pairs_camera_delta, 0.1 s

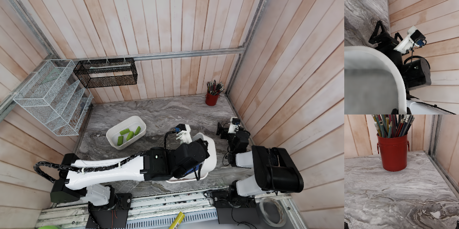R 330 60 812, 4 -65 76, 100 5 -2, 95. L 132 117 539, 66 -24 72, 55 -50 -67, 6. Camera 805, -3 -63 -78

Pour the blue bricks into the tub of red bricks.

R: position x=+0 y=+0 z=+0 | L: position x=-20 y=-19 z=-21 rotation rx=-0.8 ry=+12.6 rz=-9.4 grip=-6
